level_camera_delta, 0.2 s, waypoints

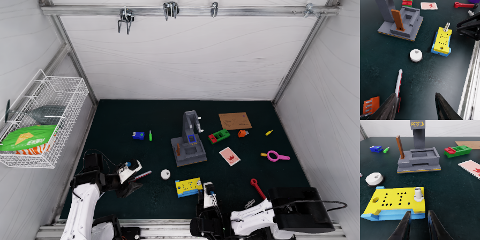R 105 821 281, -20 36 91, 98 5 19, 24. L -172 754 309, 67 65 37, 49 0 -87, 59. Camera 877, 1 77 64, 100 -1 0

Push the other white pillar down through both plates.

R532498499478514499505 L500500500500500500501
